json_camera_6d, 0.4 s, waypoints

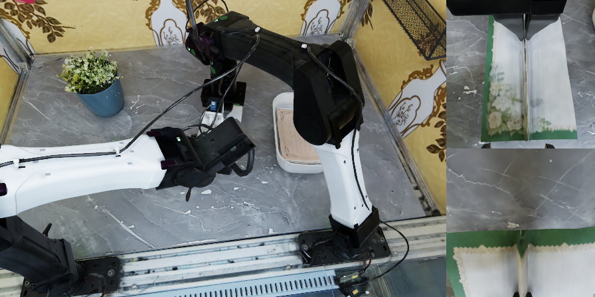R 2 -90 746, 1 53 85, 99 11 -8, 2. L -22 -4 651, 9 -21 97, 99 15 -6, 37. Camera 702, 0 -52 -86
{"right": {"position": [0.002, -0.090, 0.746], "rotation": [0.131, -0.839, 0.529, 0.991, 0.107, -0.075], "gripper": 0.002}, "left": {"position": [-0.022, -0.004, 0.651], "rotation": [0.129, -0.966, -0.226, 0.987, 0.146, -0.061], "gripper": 0.037}}

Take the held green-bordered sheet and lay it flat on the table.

{"right": {"position": [0.001, -0.095, 0.736], "rotation": [0.150, -0.838, 0.525, 0.989, 0.125, -0.082], "gripper": 0.000}, "left": {"position": [-0.022, -0.004, 0.651], "rotation": [0.129, -0.966, -0.225, 0.987, 0.146, -0.062], "gripper": 0.036}}
